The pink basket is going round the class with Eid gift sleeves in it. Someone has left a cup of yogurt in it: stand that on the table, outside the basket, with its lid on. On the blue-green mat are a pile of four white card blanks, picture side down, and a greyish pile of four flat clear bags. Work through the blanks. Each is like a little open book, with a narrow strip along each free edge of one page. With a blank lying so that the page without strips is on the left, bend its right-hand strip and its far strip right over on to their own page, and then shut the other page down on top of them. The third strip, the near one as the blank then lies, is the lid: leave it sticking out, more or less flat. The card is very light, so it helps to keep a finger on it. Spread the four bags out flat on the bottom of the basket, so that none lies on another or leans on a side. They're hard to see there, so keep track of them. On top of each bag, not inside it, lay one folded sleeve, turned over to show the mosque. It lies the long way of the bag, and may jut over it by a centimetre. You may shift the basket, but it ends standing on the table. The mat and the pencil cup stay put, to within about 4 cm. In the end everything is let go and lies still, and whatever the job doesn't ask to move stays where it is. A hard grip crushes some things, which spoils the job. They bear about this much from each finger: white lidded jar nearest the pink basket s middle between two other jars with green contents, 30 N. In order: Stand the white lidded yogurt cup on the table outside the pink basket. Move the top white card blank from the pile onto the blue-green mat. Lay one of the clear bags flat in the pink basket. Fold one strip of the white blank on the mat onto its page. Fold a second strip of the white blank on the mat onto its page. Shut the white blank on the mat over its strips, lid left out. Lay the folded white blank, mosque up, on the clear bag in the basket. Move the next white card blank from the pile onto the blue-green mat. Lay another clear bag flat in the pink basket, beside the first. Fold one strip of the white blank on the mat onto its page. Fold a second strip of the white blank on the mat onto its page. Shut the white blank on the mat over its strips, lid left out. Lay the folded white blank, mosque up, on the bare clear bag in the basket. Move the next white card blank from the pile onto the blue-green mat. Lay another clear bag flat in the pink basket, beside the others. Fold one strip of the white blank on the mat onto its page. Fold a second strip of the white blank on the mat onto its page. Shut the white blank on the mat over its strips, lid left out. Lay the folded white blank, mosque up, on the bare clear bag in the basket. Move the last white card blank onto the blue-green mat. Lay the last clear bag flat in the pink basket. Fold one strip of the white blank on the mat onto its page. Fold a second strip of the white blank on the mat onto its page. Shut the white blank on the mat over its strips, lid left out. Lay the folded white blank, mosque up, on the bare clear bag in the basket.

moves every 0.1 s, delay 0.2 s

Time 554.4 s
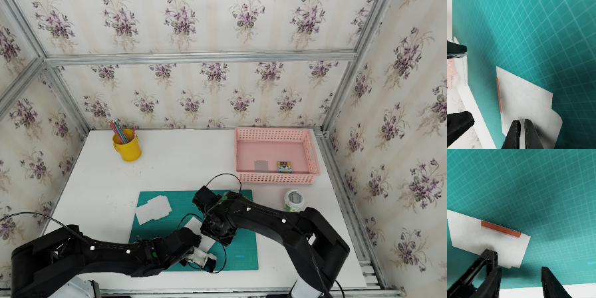C550 R490712332484598506588517455041 L476721335542572556458570442003

R494514509504512501500 L497504498
R493515509504507501500 L497504498
R495515507503504499500 L497504498
R496515506502503498500 L497504499
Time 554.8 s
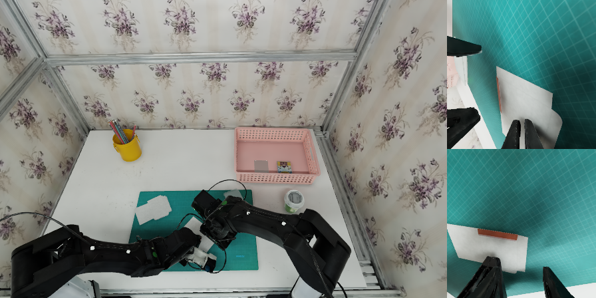C550 R489713332483598510579520441043 L476721335542572556458570442003

R496515506503502498500 L497504499
R496515506503502498500 L497504498
R496514505503501499500 L497504498
R497514504502501498500 L497504498
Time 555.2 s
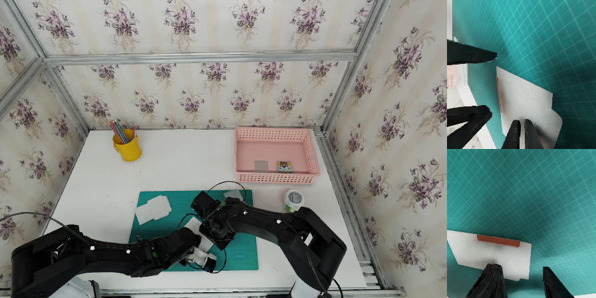C550 R488716333483598510577520440043 L476721335542572556458570442003

R497515504 L497504498
R498513504 L497504498
R498510503 L497504498
R499508503 L497504498
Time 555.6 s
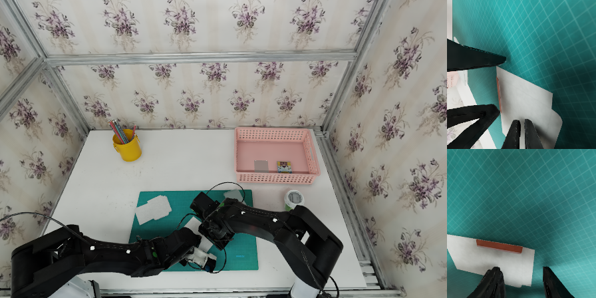C550 R487718334483598511577520440043 L476721335542572556458570442003

R499507503 L497504498
R499507502 L497504498
R500507502 L497504499
R500507502 L497504499
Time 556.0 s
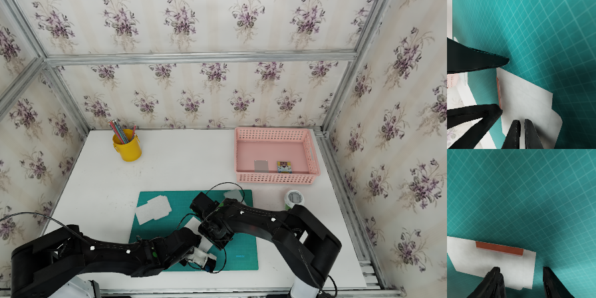C550 R487719334483598511577520440043 L476721335542572556458570442003

R500505501 L497504498
R501503501 L497504498
R501503501 L497504498
R501502501 L497504498
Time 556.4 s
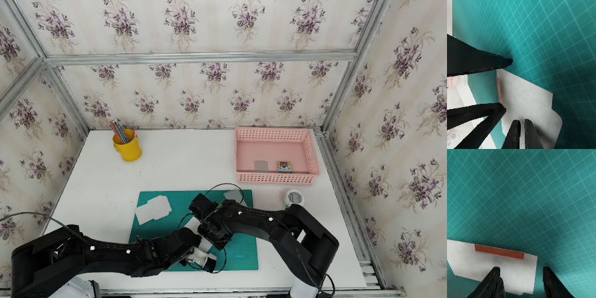C550 R487720335484598512577520440043 L476721335542572556458570442003

R501503500 L497504498
R496502503 L497504498
R492501506 L497504498
R488500509 L497504498
R484499511 L497504498
R483496512 L497504498
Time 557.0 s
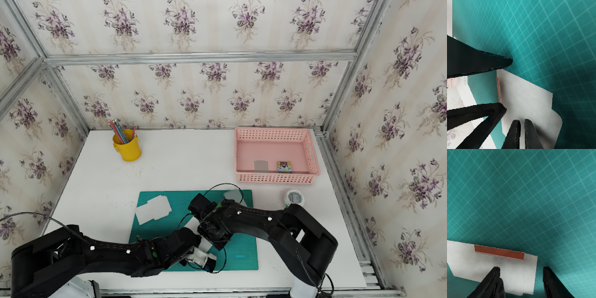C550 R487720335486598512577518439044 L476721335542572556458570442003

R482493513503500504500 L497504498
R481490513504500505500 L497503499
R481487514505500506500 L497503499
R482485513504500506495 L498503499
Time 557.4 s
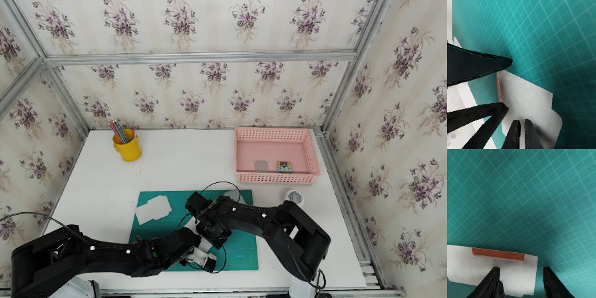C550 R486720335490599509578513439044 L476721335542572556458570442003

R484484510503500505495 L498503498
R484483510502500504494 L498503499
R484481511503500505494 L498503499
R483480511503500505494 L498503499
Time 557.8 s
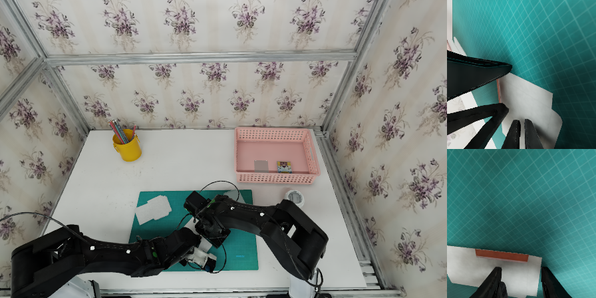C550 R486720335491599508578512439039 L476721335542572556458570442003

R483479511503500506494 L498503498
R482478511503500506494 L499503498
R482479510503500506494 L499503498
R482479510503500506494 L499503497
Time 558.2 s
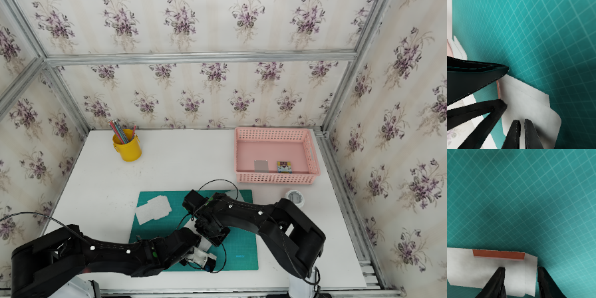C550 R486719336494600507578509438032 L476721336541572556458570442003

R484481509502500505494 L499503497
R491487503498499500537 L499503498
R498493498495499496540 L499503498
R501498496493499494522 L499503498
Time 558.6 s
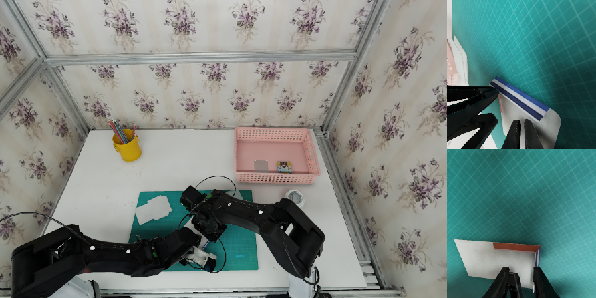C550 R483716338490599510578514438033 L476721336541572556458570442003

R502500495494499495500 L499503498
R502500495495500496500 L499503498
R501499496495500496500 L499503498
R499498497495499496500 L499503497
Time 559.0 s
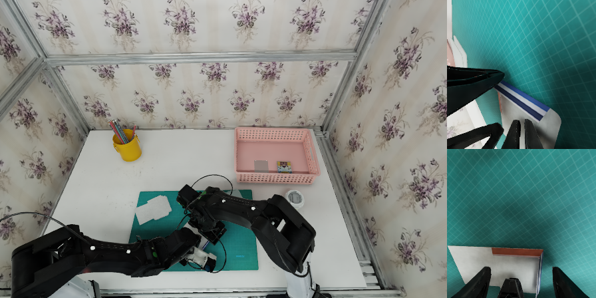C550 R483719338496600506578507438063 L476721336541572556458570442003

R498495498496499498500 L499503497
R499494497497499499500 L499503497
R499494497 L499503498
R499495497497500499500 L499503498
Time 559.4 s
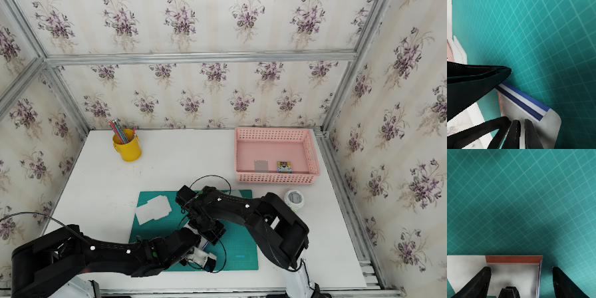C550 R483721338499600503578502438063 L476721336541572556458570442003

R499496497497500499500 L499503498
R499496497497499499500 L499503498
R499496497 L499503498
R499496497 L499503497
R499496497 L499503497
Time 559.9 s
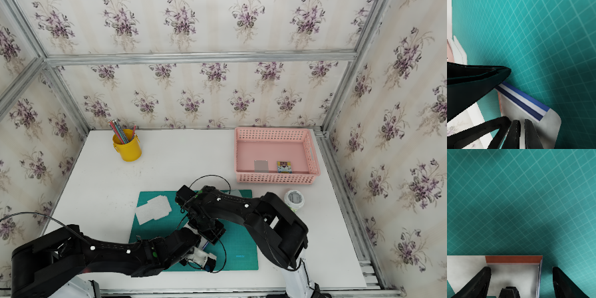C550 R483721338500600502578501438063 L476721336541572556458570442003

R499496497 L499503497
R499496497 L499503498
R499496497 L499503498
R499496497 L499503498
R499497498 L499503498
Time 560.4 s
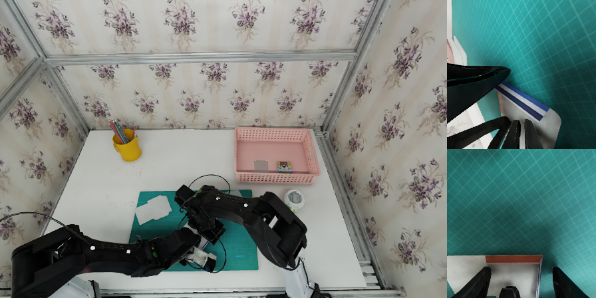C550 R483721338501600501578500438063 L476721336541572556458570442003

R499497499 L499503498
R499498500 L499503498
R499498501 L499503498
R499498501 L499503498
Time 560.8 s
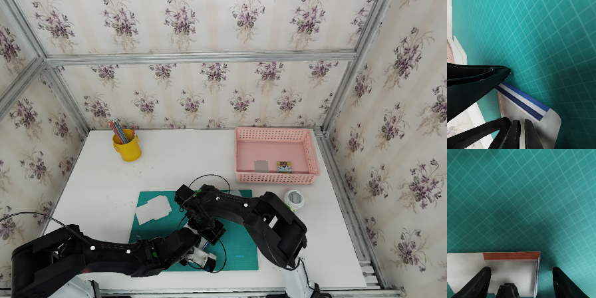C550 R483720337501600500578499438063 L476721336541572556458570442003

R500498501 L499503497
L499503497
L499502498
R500499501501501500492 L499503498
R500499501501501500492 L499503498
R500499501501501500484 L499503497
R500499501501501500484 L499503497
R500499501501501500486 L499503498
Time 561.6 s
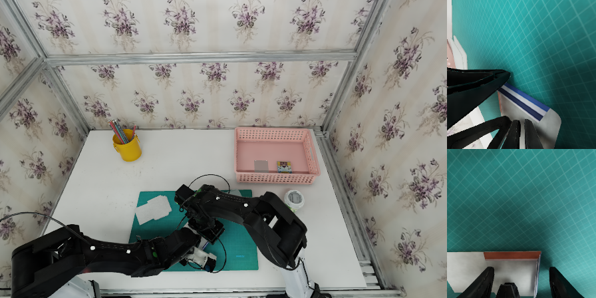C550 R483720338501600500579499438054 L476721336541572556458570442003

R500499501501500500494 L499503498
L499503498
R499499501 L499503498
L499503498
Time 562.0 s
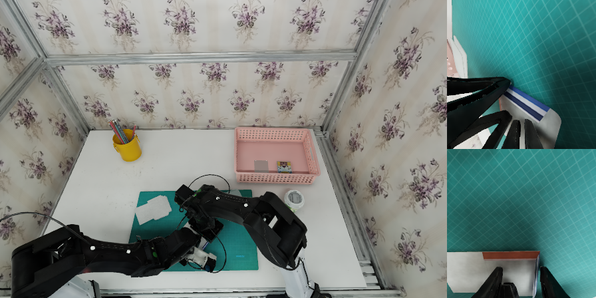C550 R483720337501600499579499438038 L476721336541572556458570442003

L499503497
R499499501500501501492 L499502498
R499499501500501501492 L499502498
R498499502501501502484 L499503498
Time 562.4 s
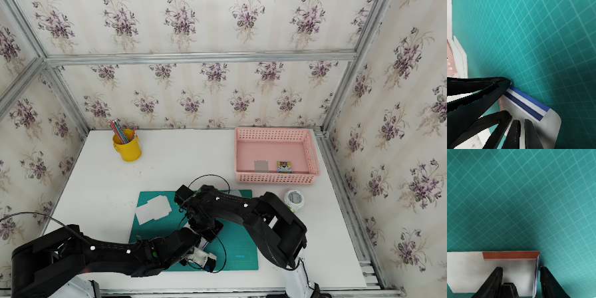C550 R483720337502600500579498438036 L476721336541572556458570442003

R497499503501500502484 L499503498
R497499503501500502484 L499503497
R494499505502500503492 L499503497
L499503497
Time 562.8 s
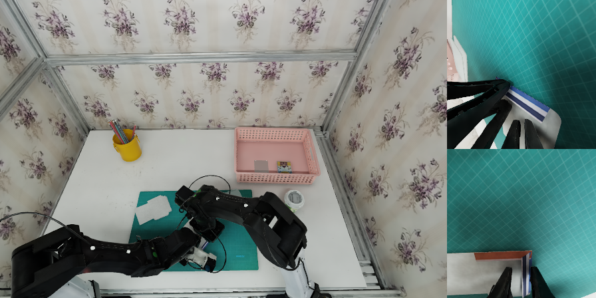C550 R483720337503600499579497438015 L476721336541572556458570442003

R503499498 L499503498
R505499497 L499503498
R505499496 L499503498
R505499496 L499503498
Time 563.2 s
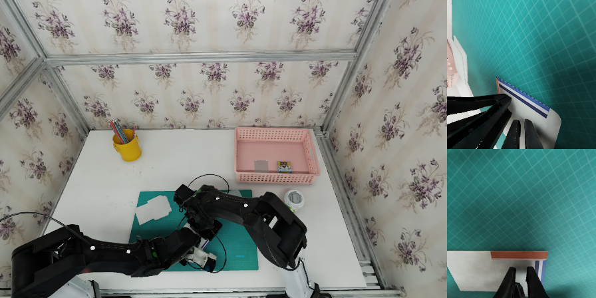C550 R481720338499600502579502438010 L476721336541572556458570442003

R504500496 L499503498
R504492497 L497493495
R502483498 L495484493
R501476499 L493475490
R499472501 L494467490
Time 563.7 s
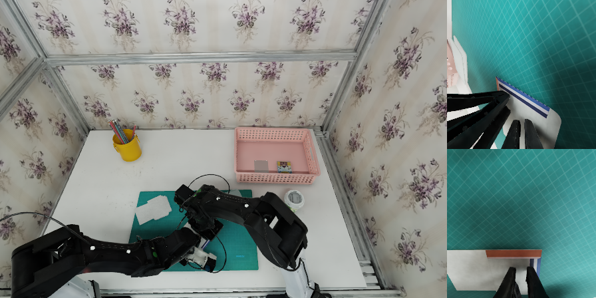C550 R483719337501600500579499438010 L476721335540572556457569442003

R502481499502499503523 L491462500501500497500
R506492496503498504523 L487459510503500494500
R507502494503498505536 L484466518504501493500
R506507495503497505524 L484473520504502494500
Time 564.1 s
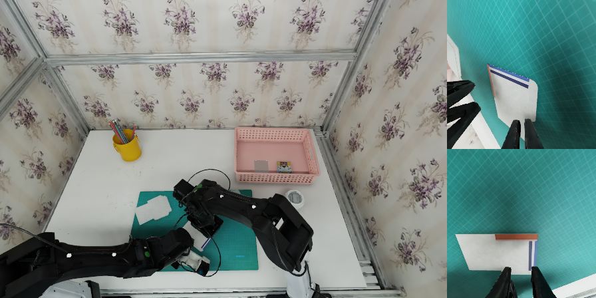C550 R483712337499600502579502438026 L469717332535577553453564439003

R501508499504497505513 L487482516503503495500
R497507502504497506500 L490486512503504496500
R495505503503498505500 L498485508504505495500
R495503504502498504500 L505487507505505494500
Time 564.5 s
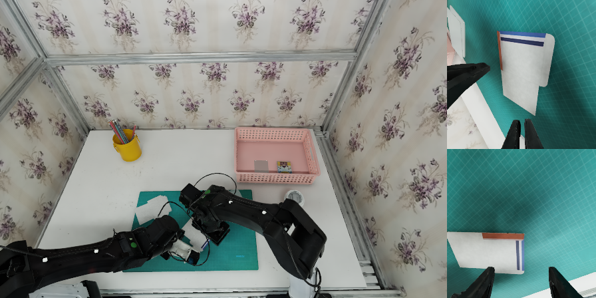C550 R486712335496600504579506439055 L462713337534577553455564437003

R495503504502498503500 L510490507506504494500
R496503502 L511492509506503493500
R497503502 L512492511506502493500
R498502501 L512492512506502493500
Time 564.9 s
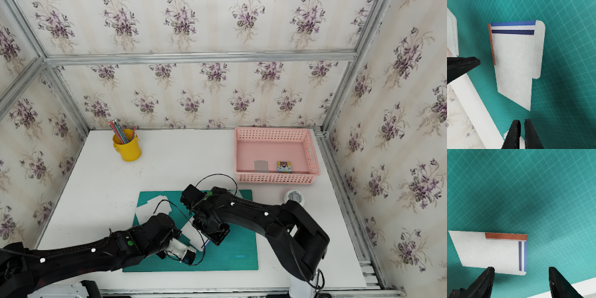C550 R485713335493600506579509440055 L460714337535578552453562437003

R498501501 L512490513507502492500
L512489513507502492500
L512487511507502492500
L512484511507502492500
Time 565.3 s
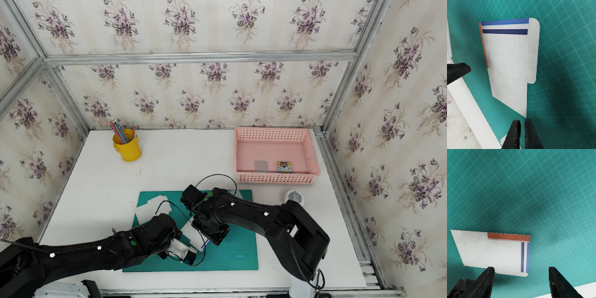C550 R485713335492599507580511441055 L460717338534579551453561437003

L512483510507501492500
L511483509507501493500
L510484509506501493500
L510484509506501493500
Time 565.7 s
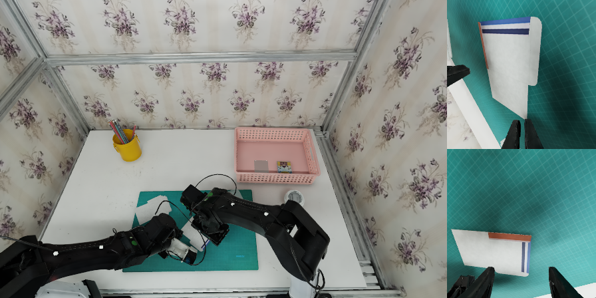C550 R485713336492599507580511441055 L460718339535578551453562437003

L509485508506501494500
L507487506505501495500
L505490504503501496500
L503493502502501498500
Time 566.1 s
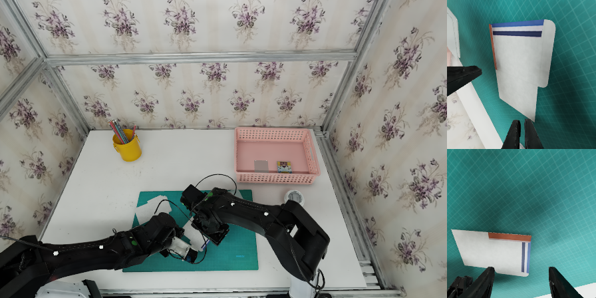C550 R485713336492599507580511441055 L462716340538575553455566440003

L501497501
hold
hold
hold
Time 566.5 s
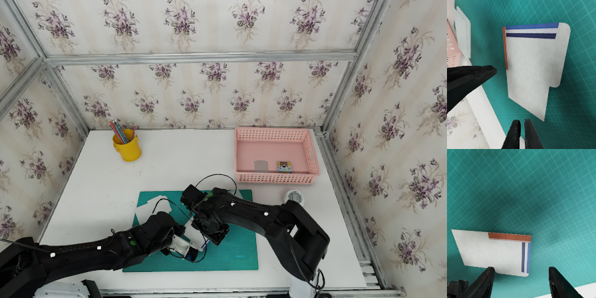C550 R485713336492599507580511441055 L463714341541573555456568442003

R499507502 L501507501
R497511504 L502512503
R496515505 L502516503
R495515505 L501516502
R496517504 L501513502
R496517504 L502510503
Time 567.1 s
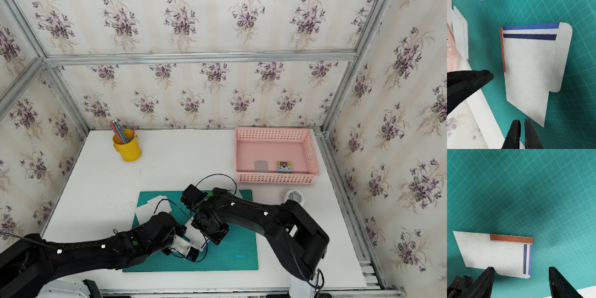C550 R484714336491599507580512441055 L463716342541573555456568442003

R496517504 L502512503
R496516504 L501513502
R496515503 L501512502
R496515503 L501512502
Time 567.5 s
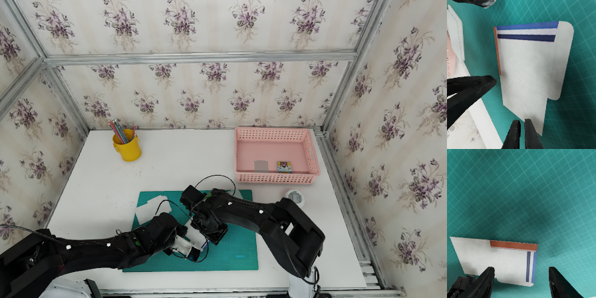C550 R483717337491599507580512441055 L464718342541573555456569442003

R497513502 L500509501
R498511501 L499508500
R499510501 L499506499
R499509500 L499506499
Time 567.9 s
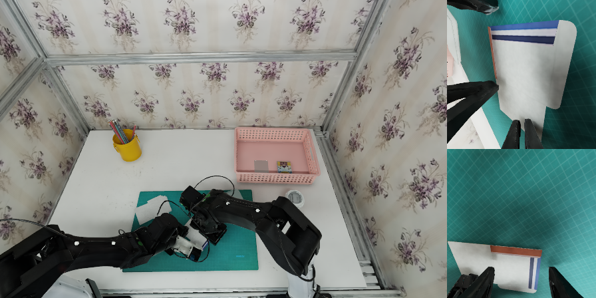C550 R483718338491599508580512441055 L465720343541573555456569442003

R499509500 L498507499
R500509500 L498507499
R500508500 L498506498
R500505500 L499504499
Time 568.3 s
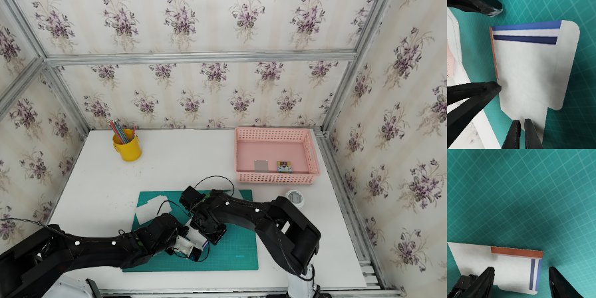C550 R483719338491599507580512441055 L465720343541572555456569442003

L498504499
L498504498
L498504498
L498503498
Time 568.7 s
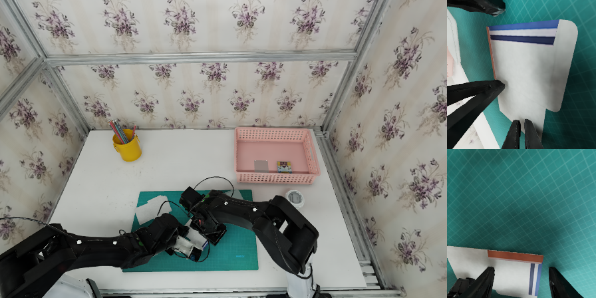C550 R483720338492599507580511441055 L465721343541572555456569442003

L498503498
L498503498
L498503498
L498503498
L498503498
L498503498
L498503498
L498503498
L498503498
L498503498
L498503498
L498503499
L498502499
R496501503 L498502499
R492501506 L499502499
R488501509 L499501499
R485500511
R485494511 L499501499
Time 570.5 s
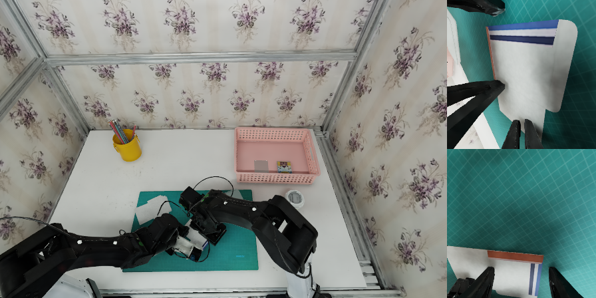C550 R483720338493600506580509441055 L465721343541572556456569442003

R485489512502500503500
R486484511503500504500 L499501499
R487480510502500503500
R483473513503500504500
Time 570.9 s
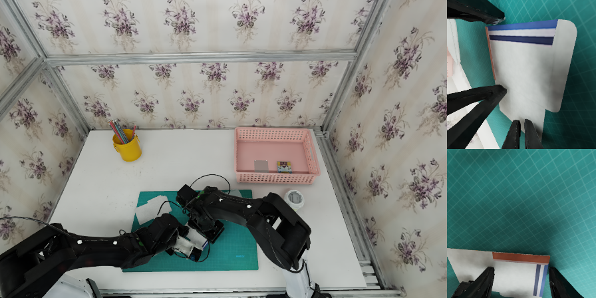C550 R481720339496600504580506441056 L465721343541572556456569442003

R479469516503500504500
R474469519503500505500
R470471522504500505500
R472481521504500506500
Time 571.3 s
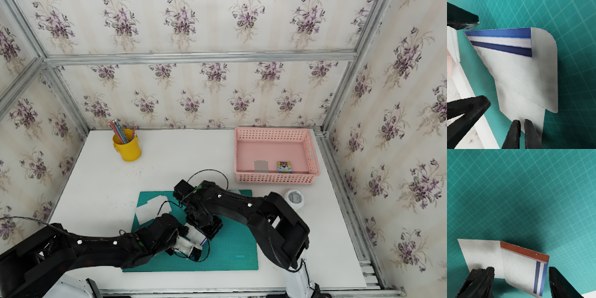C550 R480715340497600502581503441056 L465721343541572556456569442003

R474490519505501506500
R478498516504501506500
R479502515504501505500
R480504515505501506500
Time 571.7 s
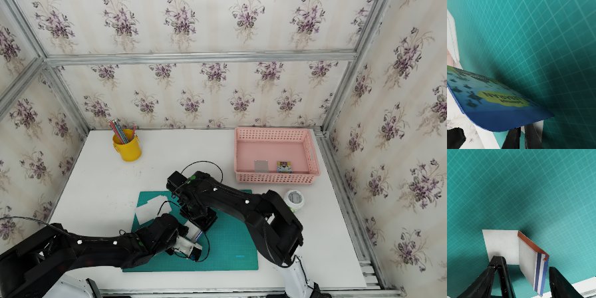C550 R476709343498600502581503441056 L464721344540572556456569442003

R480507515505501507500
R480508515506501507500
R480508515506501507500
R480508515506501507500
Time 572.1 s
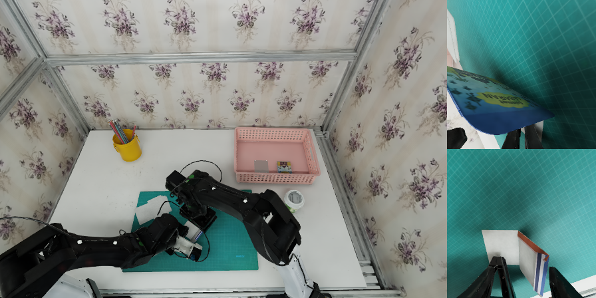C550 R476709343499600501581502441056 L464721344540572556456569442003

R480508515506501507500
R480508515506501507500
R480508515506501507500
R480508515506501507500
R480508515506501507500
R480508515506501507500
R480498515506501507500
R480489515506501507500
R480492515506501507500
R480496514506501507500
R484503511504501506500
R486507510504501505500
R486507510504501505500
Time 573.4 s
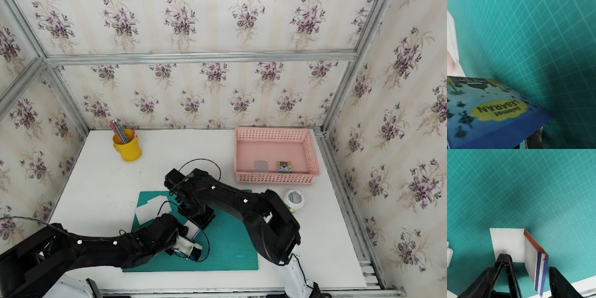C550 R474708344497600502581504441056 L464721344540572556456569442003

R486510510504501505500
R486513510504501505500
R487513510504501505500
R486512510504501505500
R492505505502501502500
R495499503
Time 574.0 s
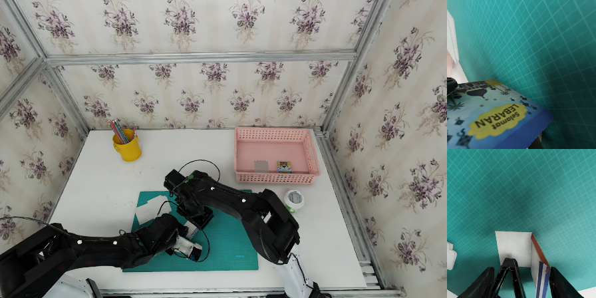C550 R472711346494600505580508441056 L464721344540572556456569442003

R497499502
R497499501
R498499501
R498499501
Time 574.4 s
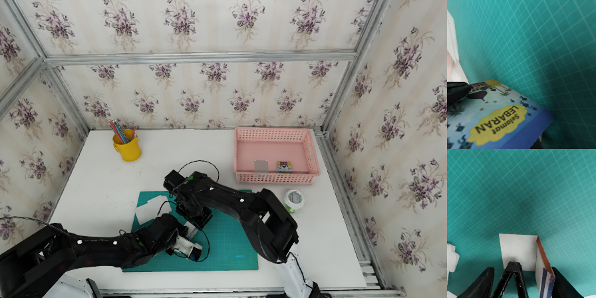C550 R471712347493600506580509441056 L464721344540572556456569442003

R499498501
R499498502
R499498502
R499498502
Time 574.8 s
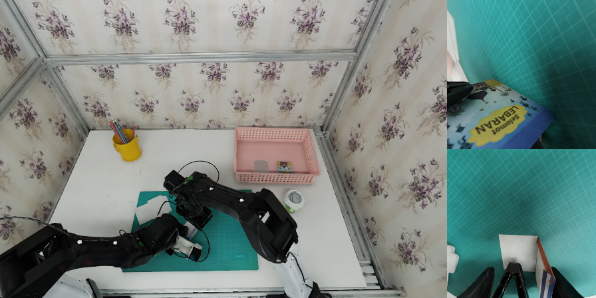C550 R471712347493600506580509441056 L464721344540572556456569442003

hold
hold
hold
hold
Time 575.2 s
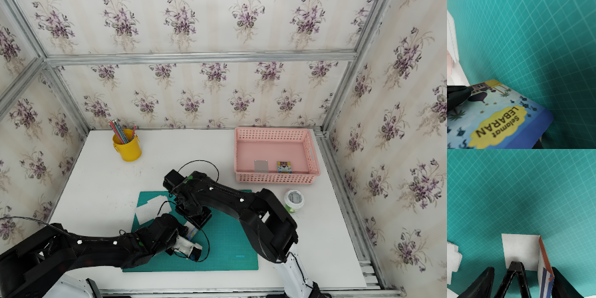C550 R471712347492599506580510440056 L464721344540572556456569442003

hold
R500500500500499500500 L501492499
R499501500 L501483499
R498501501500498500500 L499476500
R497502501 L499468503
R497502502 L489467509501494497516
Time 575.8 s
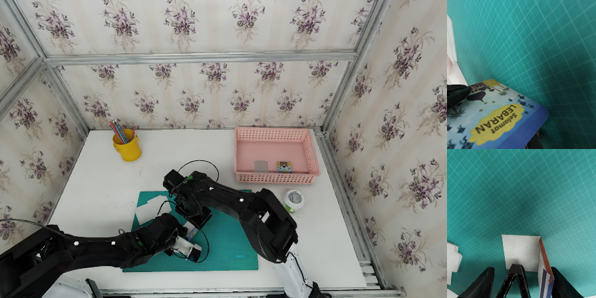C550 R471712348492599506580510440056 L463721342539575553454566440003

R497502501500497500500 L479464517500489495516
R497501501500497500500 L474463523501486494509
R496501502500497500500 L471464523500486494518
R495501503 L471466522500487494517
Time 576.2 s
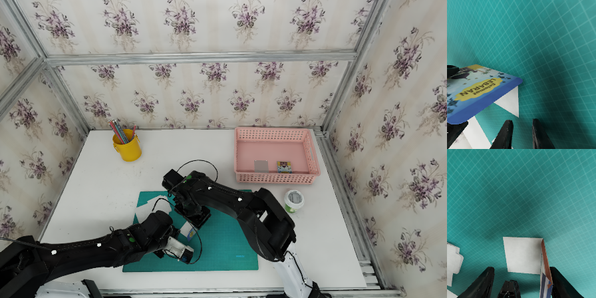C550 R470712348492599506580510441056 L455719339532582547454557432018

R495502503 L469466522500487494509
R497502501 L482468521504491494500
R497503501 L481469521504492495518
R496503502 L478469523504492496518
